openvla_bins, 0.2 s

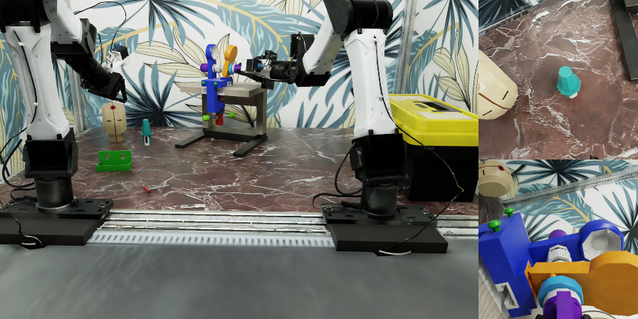R 11 -259 1104, -90 -14 40, 10 -99 -13, 24. L -340 -174 1079, 24 38 89, 89 28 -36, 38. Camera 354, 0 -95 -32

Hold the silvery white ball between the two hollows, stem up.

128 128 128 128 128 128 0 116 145 125 105 114 119 106
